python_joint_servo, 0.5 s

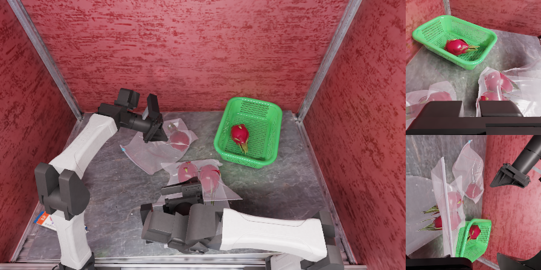R joints 84 85 86 -66 53 -29, 179 -51 277, 82 16 -54, 54 9 84, 73. L joints -16 115 112 -53 47 43, 423 74 206, 16 -81 -56, -97 -23 5, 0. Camera -119 -61 886, 64 -1 -77, 0 -100 1
right.servo_j([1.461, 1.487, 1.505, -1.159, 0.930, -0.508])
right.gripper.move(0.073)
left.servo_j([-0.280, 2.003, 1.957, -0.929, 0.821, 0.758])
left.gripper.move(0.000)

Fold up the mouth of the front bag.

right.servo_j([1.450, 1.504, 1.505, -1.166, 0.910, -0.519])
left.servo_j([-0.284, 2.029, 2.200, -1.054, 0.845, 0.729])
